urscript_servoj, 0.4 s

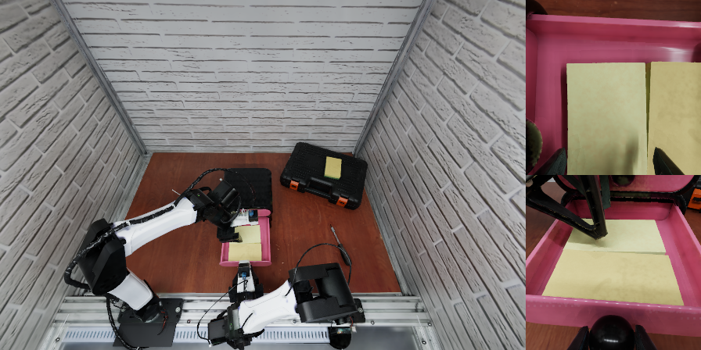R joints 100 106 57 -53 69 103, 105 -9 97, 93 9 -36, 10 -100 1, 31. L joints -42 93 71 -48 19 41, 230 19 127, 1 -45 -89, -100 -5 2, 63. Camera -116 -56 882, 63 -1 -78, 0 -100 1
servoj([1.7532, 1.8559, 1.0020, -0.9297, 1.1965, 1.7976]) # right
rq_move(170) # right
servoj([-0.7349, 1.6270, 1.2343, -0.8377, 0.3264, 0.7160]) # left
rq_move(83) # left

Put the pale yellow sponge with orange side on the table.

rq_move(199) # right
servoj([-0.7349, 1.6247, 1.2048, -0.8081, 0.3126, 0.7125]) # left
rq_move(82) # left
